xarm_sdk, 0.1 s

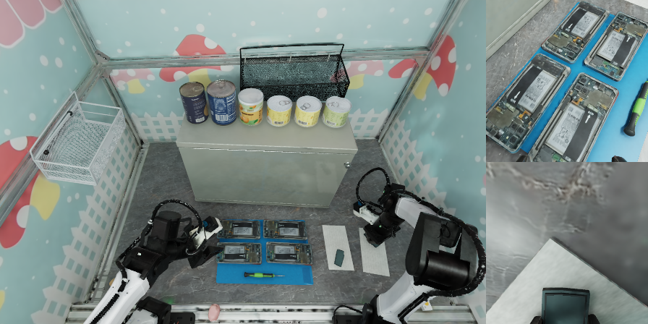R 275 -398 15, 0 0 -100, 49 -87 0, 26. L 201 144 153, 37 -69 -61, -88 -48 1, 46. Camera -91 35 908, 62 3 -78, 2 -100 -3
right.set_servo_cartesian([275.0, -397.8, 14.8, 180.0, -0.2, 29.5])
right.set_gripper_position(238)
left.set_servo_cartesian([201.1, 143.9, 153.1, 179.4, -52.1, -61.0])
left.set_gripper_position(422)

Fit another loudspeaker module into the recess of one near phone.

right.set_servo_cartesian([273.3, -390.9, 50.0, 180.3, -0.3, 29.4])
right.set_gripper_position(201)
left.set_servo_cartesian([204.8, 139.2, 155.8, 169.4, -52.0, -52.6])
left.set_gripper_position(712)
